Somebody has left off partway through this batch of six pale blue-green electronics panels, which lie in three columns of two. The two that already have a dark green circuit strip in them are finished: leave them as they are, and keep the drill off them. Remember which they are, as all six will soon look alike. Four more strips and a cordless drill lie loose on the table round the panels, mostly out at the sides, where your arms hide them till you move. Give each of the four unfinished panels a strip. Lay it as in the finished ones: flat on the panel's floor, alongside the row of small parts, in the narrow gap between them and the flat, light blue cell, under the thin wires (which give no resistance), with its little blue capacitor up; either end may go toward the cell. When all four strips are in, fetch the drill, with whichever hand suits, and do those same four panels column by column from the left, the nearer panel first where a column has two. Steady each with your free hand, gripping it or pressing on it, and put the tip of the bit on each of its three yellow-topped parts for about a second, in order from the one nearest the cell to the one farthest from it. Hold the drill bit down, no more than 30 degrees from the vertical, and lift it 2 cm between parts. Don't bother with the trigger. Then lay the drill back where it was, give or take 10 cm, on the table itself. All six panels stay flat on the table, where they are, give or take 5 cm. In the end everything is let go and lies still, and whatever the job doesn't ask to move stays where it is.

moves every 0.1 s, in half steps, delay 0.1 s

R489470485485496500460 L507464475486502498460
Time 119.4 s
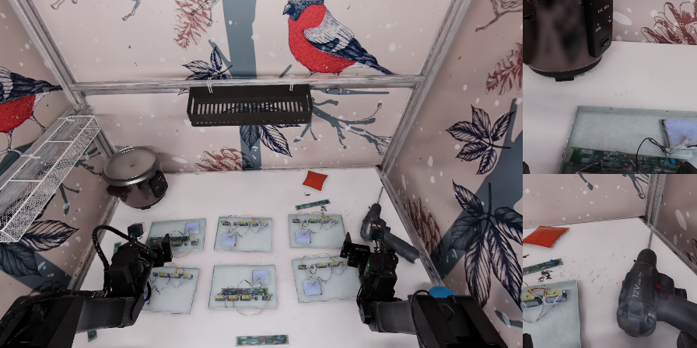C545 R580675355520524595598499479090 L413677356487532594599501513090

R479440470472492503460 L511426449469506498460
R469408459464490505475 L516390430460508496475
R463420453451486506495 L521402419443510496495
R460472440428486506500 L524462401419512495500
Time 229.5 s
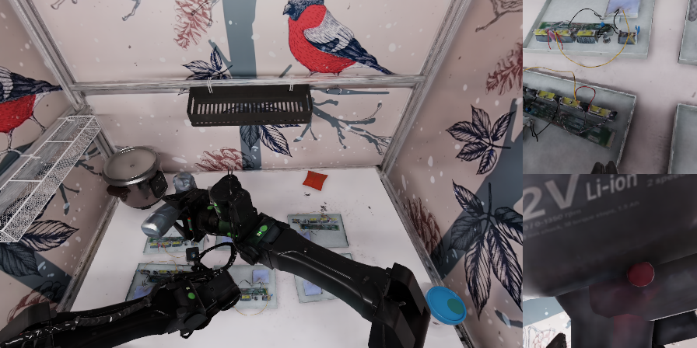C545 R448616340408514536501595468047 L452679326466567566594523526000

R556472554519528515490 L564504548503506488500
R559472559519530515490 L564506548503506488500
R563476560519530515490 L565510550503506488500
R570486564519534515490 L577510561504506486500
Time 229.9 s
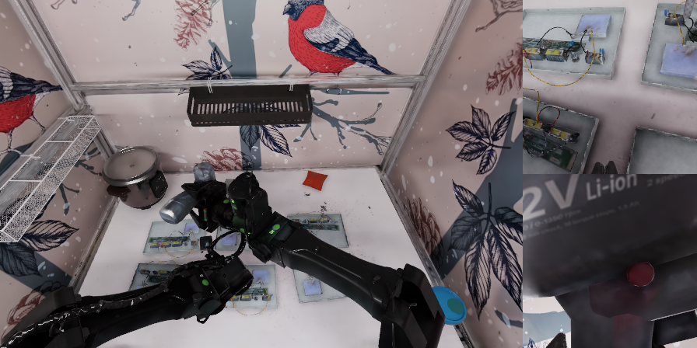C545 R457614349413508549493596472047 L461678334469566568595519525000

R557488552515528512490 L562510547501506488500
R553494557516528510490 L562514547501506488500
R551496559516528510490 L565520550501506488500
R554502562516528510490 L577526559502506486500
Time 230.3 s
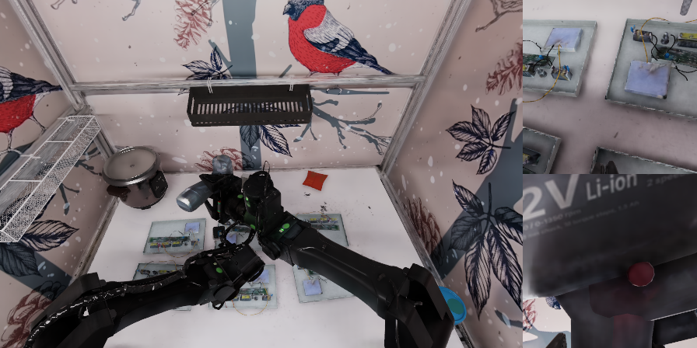C545 R466614357420504560488596477047 L470678341473567570596515523000

R545502551513524507490 L562524547501506488500
R524516543509518504490 L562526547503506488500
R503530538504512499490 L565528550504506486500
R488544536503508497490 L574534558504506486500
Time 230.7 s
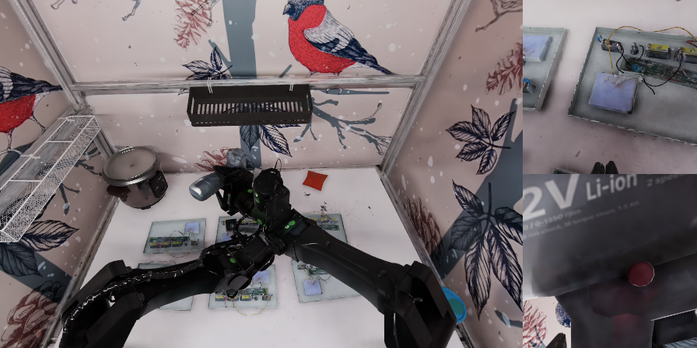C545 R472614364426501568483597481047 L478681349477567571597511521000

R483550533501506496490 L562532547503506488500
R476558535499504496490 L554530539503506488500
R474556535497504495490 L549526535503506488500
R477546533499504496490 L549526535503506488500
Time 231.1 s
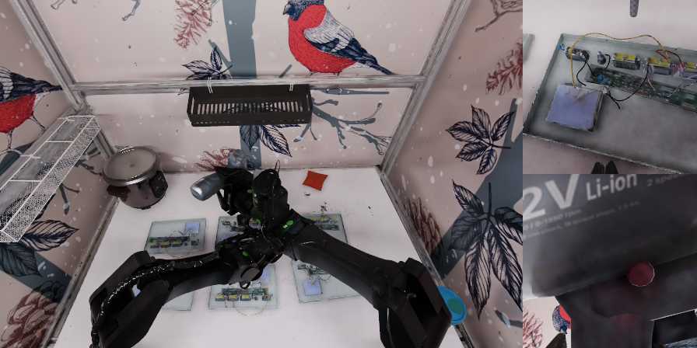C545 R471619366426504568486597479047 L486684355480567572598508520000

R479536532 L543526532501504490500
R482528528501504498490 L537526524501504490500
R483528527 L534522521500504492500
R483532525 L528522518500504492500
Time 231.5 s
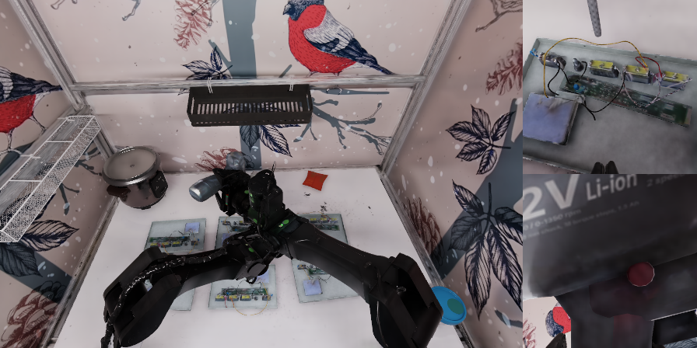C545 R469620367426505568486597478047 L490686359483567573598505519000

R485538527499504496490 L528522518502504492500
R485544527497504495490 L528524518502504492500
R483544527497504495490 L528524518502504494500
R485542525497504495490 L525522515500502494500
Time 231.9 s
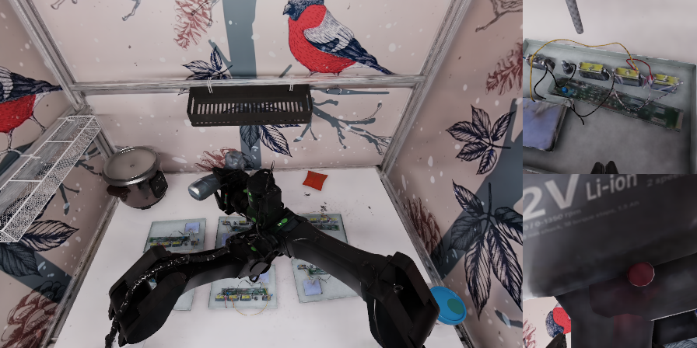C545 R468621368427505568486597478047 L492686360484566573598504518000

R488538524499504496490 L522518512500502494500
R488536522499504496490 L516518508500502494500
R489536520499504496490 L513518505
R489536520499504496490 L511520505
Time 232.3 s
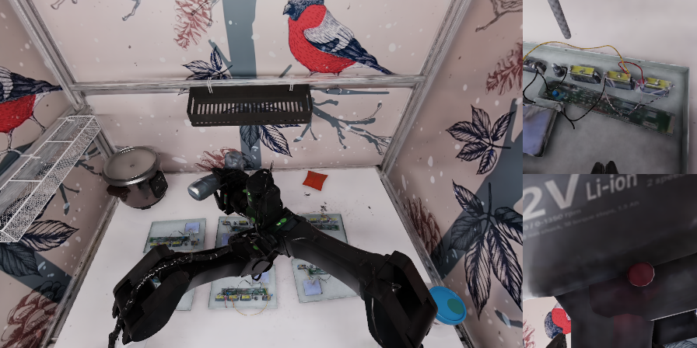C545 R468621368427505568487597478047 L493687361485566573598503518000

R488536522499504496490 L511520505
R491532518 L511518505
R495520513 L508510502
R500500506 L506502502
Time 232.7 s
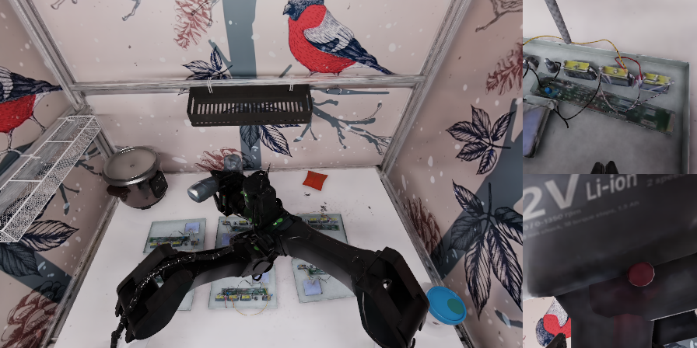C545 R467628371428510568490596475047 L494689362486567573598502517000

R502482501505502503490 L504498501
R502474499507500506490
R502474499507500506490
R501476498507500506490
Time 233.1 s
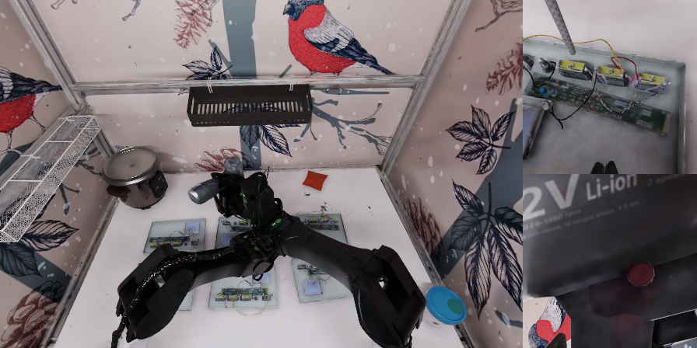C545 R467629371428511569491596475047 L495689362487567573599501517000

R501476498507500506490
R495484505505500505490 L499518504
R489490510505500505490 L500532508
R486494513505500505490 L499540510
R486500513 L496542507
R489510510 L497536503
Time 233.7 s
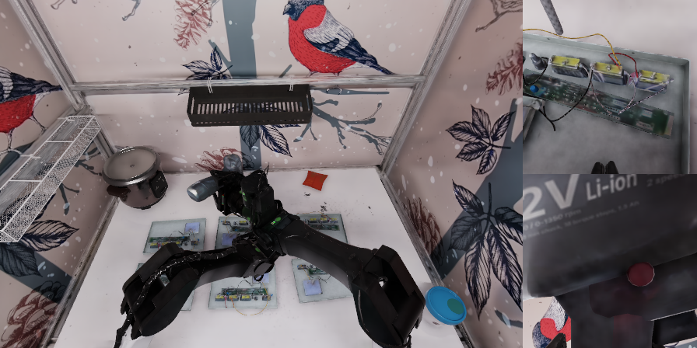C545 R466626372428509569489597477047 L495694363487567573598501518000

R492512508 L498530499
R492508506 L495526497
R493506504 L493528494
R493504504 L491528494
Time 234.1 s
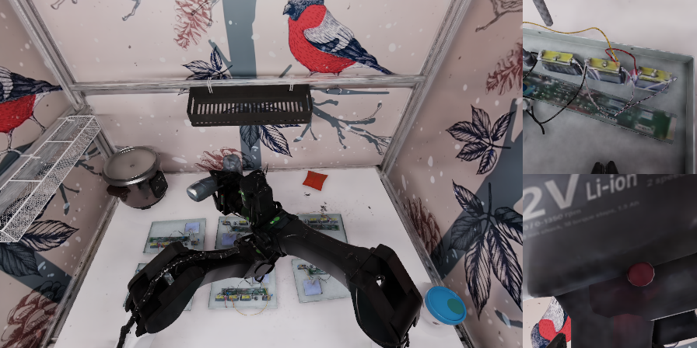C545 R466628372428510569490597476047 L496696364487566574598499518000

R493502504 L491532494
R495496503 L491534494497502505500
R498488501505500505490 L491530494497502505500
R498478499505500505490 L489526493497502505500
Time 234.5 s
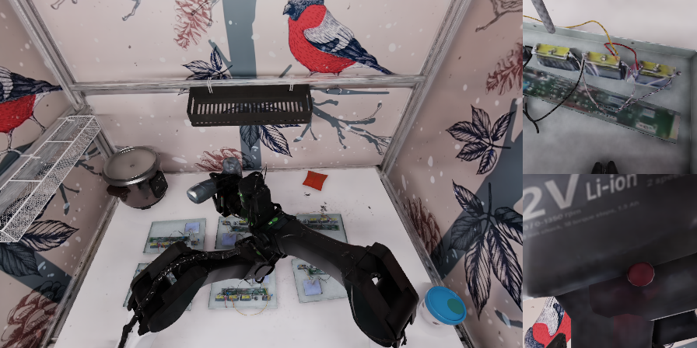C545 R465631373428512569491596474047 L496697365488566574598498517000

R499476498507500506490 L488526491497500505500
R499476498507500506490 L488526491494500507500
R500476500507500506490 L486526490494500507500
R499476498507500506490 L486526490494500507500
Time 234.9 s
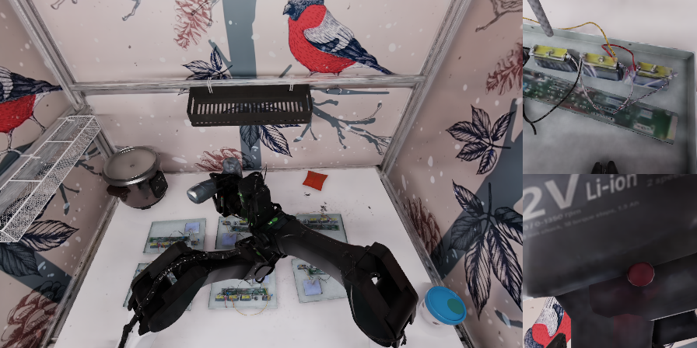C545 R465631373429512569491596474047 L496697365488565575598498517000

R499476498507500506490 L486526490494500507500
R499476498507500506490 L487526488494500507500
R499476498507500506490 L488524489494502507500
R499478498507500506490 L488524489492502506500
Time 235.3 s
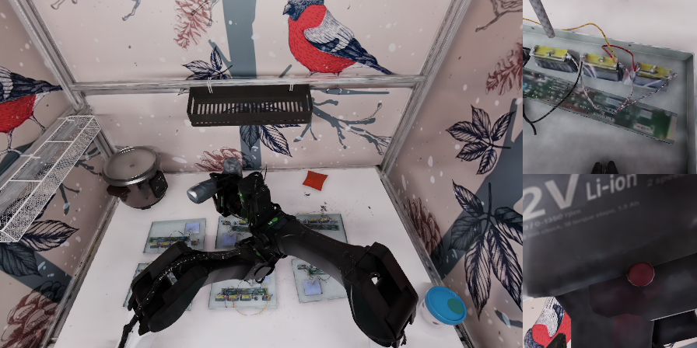C545 R465631373429512569491596474047 L496697365488564576598497518000

R499478498507500506490 L490524489492502506500
R498478499507500506490 L490524489492502508500
R500478500505500505490 L490524489492502508500
R499488504505500505490 L490524489492502506500
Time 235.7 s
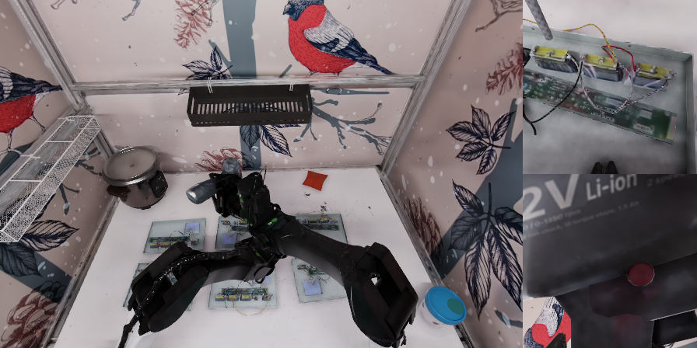C545 R465631373429512569491596475047 L496697365488564576598497517000

R495500505503500503490 L490522489492502506500
R494510507501500502490 L490522489492502506500
R494516509500500500490 L491524487490502506500
R492522508 L491522487490502506500
R492524508 L489524487490502506500
R492530508497500497490 L490524489490502506500
R494534509 L491524487490502506500
R494536507495500495490 L491524487490502506500
R495538505493500494490 L491522487490502506500
